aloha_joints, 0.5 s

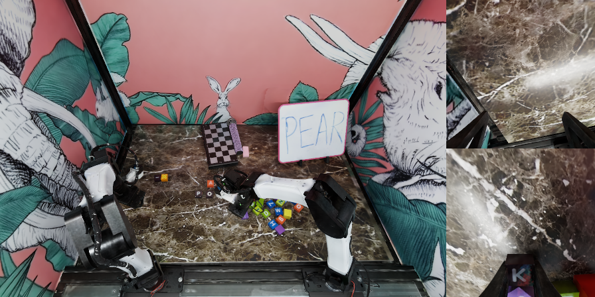R joints 51 115 77 -43 -1 -9, 249 12 14, 8 14 -99, 87 -50 0, 28. L joints 29 88 64 -62 3 47, 248 424 100, 8 -3 -100, -34 -94 0, 92. Camera -123 87 863, 64 -2 -77, -1 -100 2
[0.498, 1.543, 1.122, -1.081, 0.053, 0.822, 0.99, 0.895, 2.014, 1.347, -0.745, -0.014, -0.159, 0.31]

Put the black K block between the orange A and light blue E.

[0.498, 1.543, 1.122, -1.081, 0.053, 0.822, 1.00, 0.898, 1.959, 1.486, -0.954, -0.004, -0.144, 0.20]
